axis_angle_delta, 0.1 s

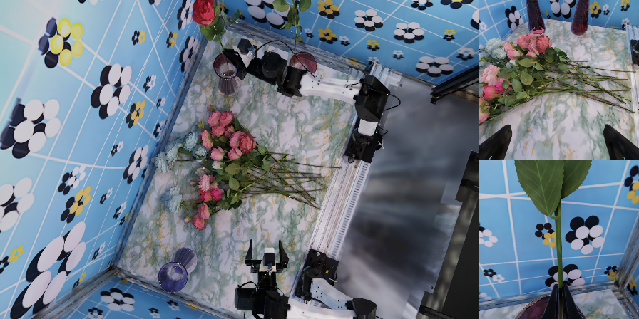R 596 -331 277, 99 -13 -10, -14 -99 -5, 3. L 245 217 220, 31 -83 -47, -94 -35 0, 92. Camera 405 40 1210, 2 -6 -100, -93 -36 0

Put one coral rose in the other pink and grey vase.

right position: 0.0 0.1 -1.6; rotation: -0.07 0.99 0.09 0.6; gripper: 0.0
left position: 0.0 0.0 0.0; rotation: 0.89 0.34 0.31 0.2; gripper: 9.3
